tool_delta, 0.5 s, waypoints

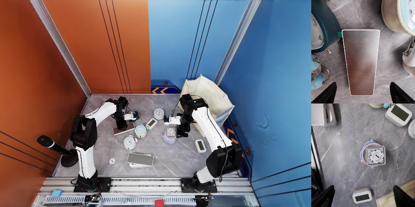R 134 690 382, -26 97 3, 11 0 99, 93. L -240 828 492, 2 100 1, 35 0 -94, 80. Camera 901, 0 76 65, 100 0 0

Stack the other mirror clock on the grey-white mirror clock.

R500500500500500500501 L500498544501500500499
